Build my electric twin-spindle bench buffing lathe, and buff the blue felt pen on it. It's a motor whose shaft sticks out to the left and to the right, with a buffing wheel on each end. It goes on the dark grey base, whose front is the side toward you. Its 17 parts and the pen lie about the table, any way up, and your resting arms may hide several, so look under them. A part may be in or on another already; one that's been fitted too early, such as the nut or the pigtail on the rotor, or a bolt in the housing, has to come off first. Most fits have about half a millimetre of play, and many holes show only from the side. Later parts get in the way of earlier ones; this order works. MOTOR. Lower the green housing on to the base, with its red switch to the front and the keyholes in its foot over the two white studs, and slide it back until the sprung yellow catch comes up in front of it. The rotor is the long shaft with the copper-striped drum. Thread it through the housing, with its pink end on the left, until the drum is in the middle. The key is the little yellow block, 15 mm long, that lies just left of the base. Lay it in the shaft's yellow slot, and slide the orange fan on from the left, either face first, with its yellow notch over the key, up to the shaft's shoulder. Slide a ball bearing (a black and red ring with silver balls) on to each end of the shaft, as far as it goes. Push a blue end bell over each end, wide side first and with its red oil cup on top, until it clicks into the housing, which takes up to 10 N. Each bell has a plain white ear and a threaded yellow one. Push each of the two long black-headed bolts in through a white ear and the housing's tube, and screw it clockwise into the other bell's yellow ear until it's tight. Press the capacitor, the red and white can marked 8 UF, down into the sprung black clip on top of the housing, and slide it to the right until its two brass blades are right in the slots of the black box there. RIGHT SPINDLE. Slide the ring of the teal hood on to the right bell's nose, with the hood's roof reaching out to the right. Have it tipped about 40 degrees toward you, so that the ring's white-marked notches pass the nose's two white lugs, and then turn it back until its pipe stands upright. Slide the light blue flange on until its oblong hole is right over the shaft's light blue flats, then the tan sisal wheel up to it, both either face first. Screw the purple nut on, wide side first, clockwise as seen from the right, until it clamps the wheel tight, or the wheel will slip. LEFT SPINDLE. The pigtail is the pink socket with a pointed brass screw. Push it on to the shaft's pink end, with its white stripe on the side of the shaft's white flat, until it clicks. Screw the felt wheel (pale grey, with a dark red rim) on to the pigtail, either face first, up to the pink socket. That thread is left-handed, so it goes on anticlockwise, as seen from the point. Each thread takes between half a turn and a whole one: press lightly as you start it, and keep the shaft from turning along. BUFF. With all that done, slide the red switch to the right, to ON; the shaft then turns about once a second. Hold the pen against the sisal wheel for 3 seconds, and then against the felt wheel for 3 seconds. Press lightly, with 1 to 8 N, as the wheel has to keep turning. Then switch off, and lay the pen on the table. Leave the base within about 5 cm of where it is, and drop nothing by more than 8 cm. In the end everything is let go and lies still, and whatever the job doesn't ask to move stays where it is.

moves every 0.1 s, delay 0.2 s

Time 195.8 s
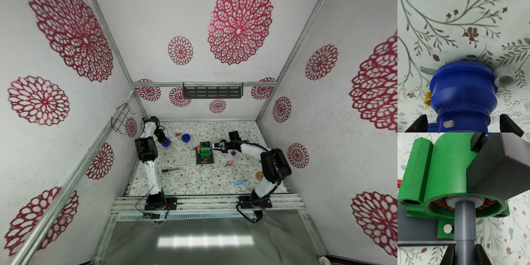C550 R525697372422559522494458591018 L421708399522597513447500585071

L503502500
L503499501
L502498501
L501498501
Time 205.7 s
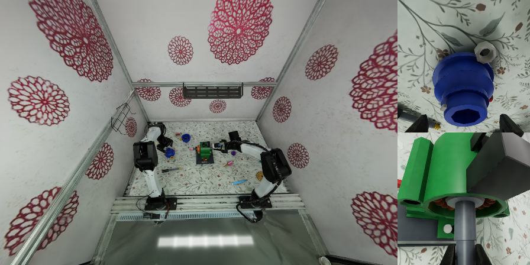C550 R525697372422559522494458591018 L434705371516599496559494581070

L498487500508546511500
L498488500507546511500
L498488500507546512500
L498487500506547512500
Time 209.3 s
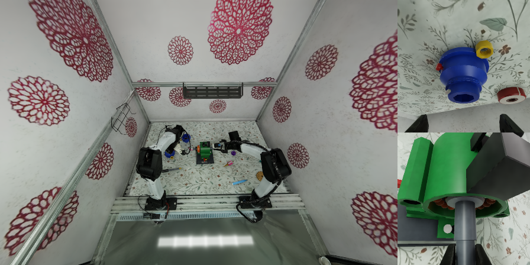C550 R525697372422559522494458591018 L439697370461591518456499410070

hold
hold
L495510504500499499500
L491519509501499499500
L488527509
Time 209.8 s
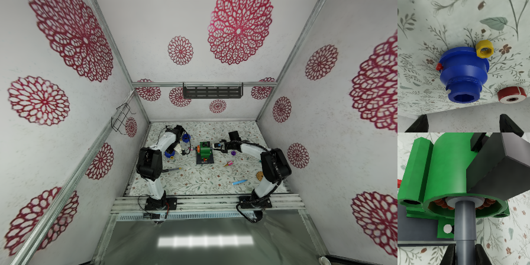C550 R525697372422559522494458591018 L439698370461590518456499410070

L486532509
L489530508499499499500
L493526507
L497518506
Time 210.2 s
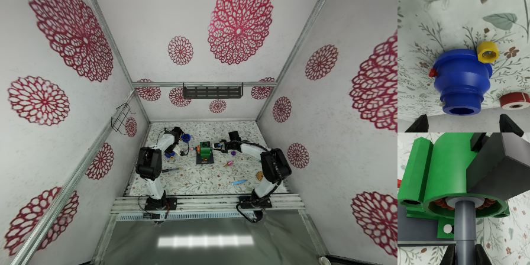C550 R525697372422559522494458591018 L435704371461590519457500410070

L499513504
L499510502
L499510501
L499510500497499500500
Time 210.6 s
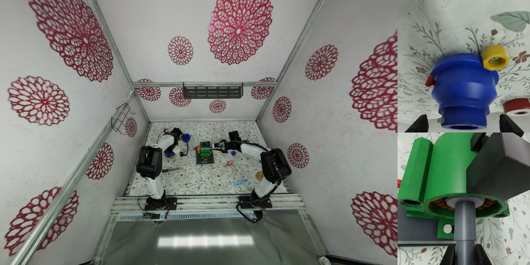C550 R525697372422559522494458591018 L434706373461590520457501410070

L499510499497499500500
L499509500
L499504500
hold
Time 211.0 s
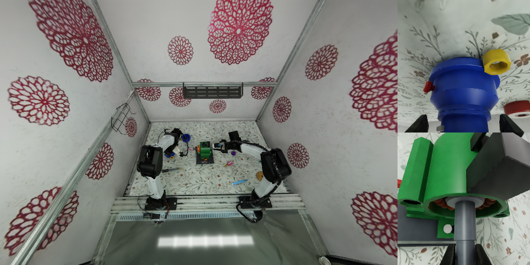C550 R525697372422559522494458591018 L434709372461590518457499410070

hold
hold
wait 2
L501500501500500499460
L501500501500500499460
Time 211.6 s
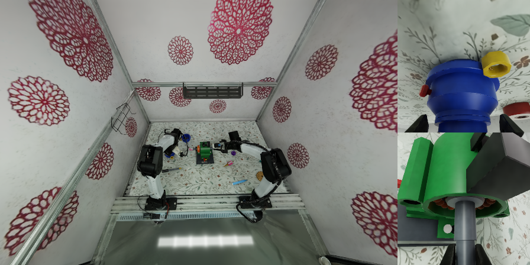C550 R525697372422559522494458591018 L433709372461590517457499410070

L501499501500500500460
L501499501500500500460
L500499501500500500460
L501500500
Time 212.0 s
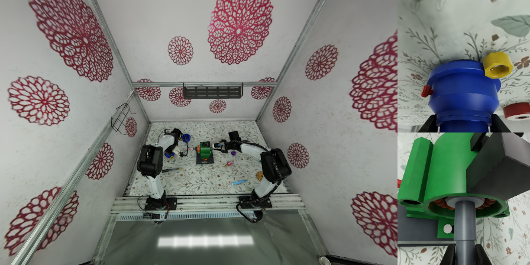C550 R525697372422559522494458591018 L434709372461590518457499410052

L501499501
L500499501
L500499500
L500500500
hold
L505488498499501496490
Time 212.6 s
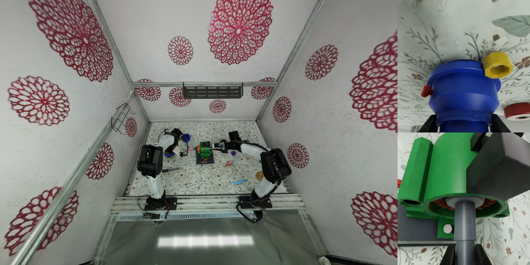C550 R525697372422559522494458591018 L434709373461591517457499410052

L509477496498502492490
L515472496499502484490
L519471495501503477490
L521469493503503469490
L523465494506504463490
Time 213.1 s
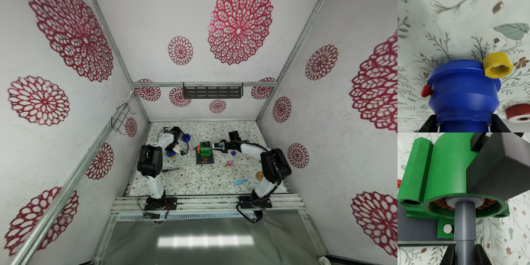C550 R525697372422559522494458591018 L437705373473595516457503410052

L526465496509505458490
L529466498512507456490
L531472497514509455490
L532476496516511455490
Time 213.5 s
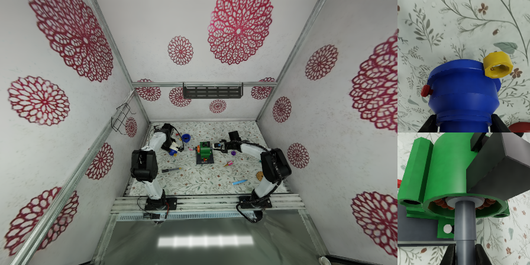C550 R525697372422559522494458591018 L440697372508597521463523410052

L532478497519512455490
L532475500523513455490
L532474502527514456490
L530472503530514457490
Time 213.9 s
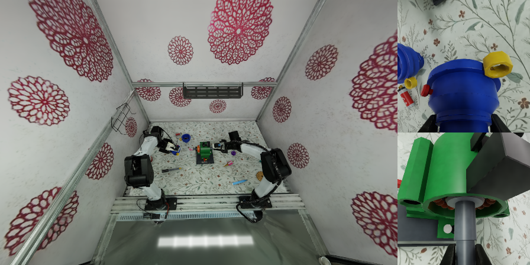C550 R525697372422559522494458591018 L445696369546584530474545414052

L527478501531514460490
L524482499531513462490
L520487500527511468490
L517491502522508473490
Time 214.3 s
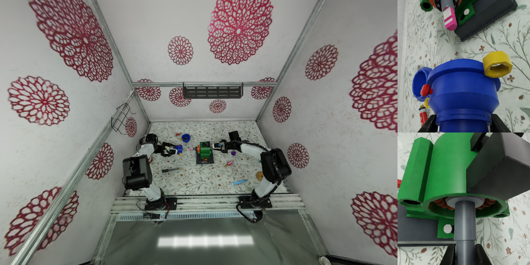C550 R525697372422559522494458591018 L451696368574554540490567427052

L524491500518508480490
L533490496516509485490
L527486496513508490490
L519485497510507492490
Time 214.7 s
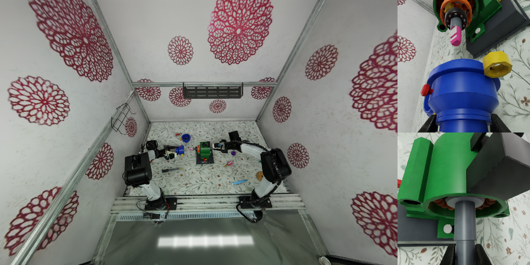C550 R525697372422559522494458591018 L456699368584534543501577437052

L508485499507504494490
L504489497505503495490
L505492494503504495490
L505493493503504496490
